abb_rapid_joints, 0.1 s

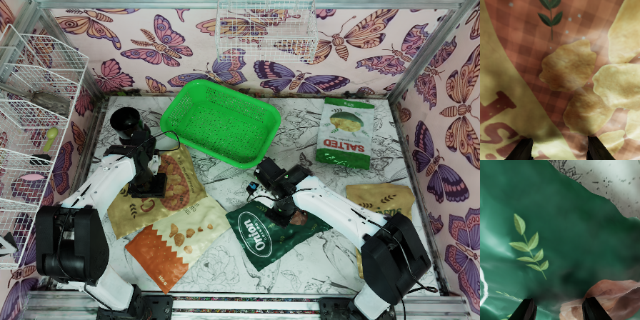R joints 40 105 75 -62 1 -17, 252 -102 69, -2 -3 -100, 83 -56 0, 43. L joints -4 104 72 -59 0 -3, 319 285 62, -2 -1 -100, 0 -100 1, 43. Camera 19 14 897, 45 1 -89, 1 -100 0
T_ROB_R: MoveAbsJ [39.7,105.2,75.4,-62.4,1.4,-16.7], vmax, fine, tool0;
T_ROB_R: g_MoveTo 42.9;
T_ROB_L: MoveAbsJ [-3.7,104.3,72.1,-59.0,-0.1,-3.0], vmax, fine, tool0;
T_ROB_L: g_MoveTo 43.1;

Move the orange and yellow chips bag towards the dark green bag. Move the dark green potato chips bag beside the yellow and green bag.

T_ROB_R: MoveAbsJ [35.7,98.8,70.7,-63.0,0.9,6.7], vmax, fine, tool0;
T_ROB_R: g_MoveTo 41.7;
T_ROB_L: MoveAbsJ [-3.7,104.3,72.1,-59.0,-0.1,-2.8], vmax, fine, tool0;
T_ROB_L: g_MoveTo 41.2;
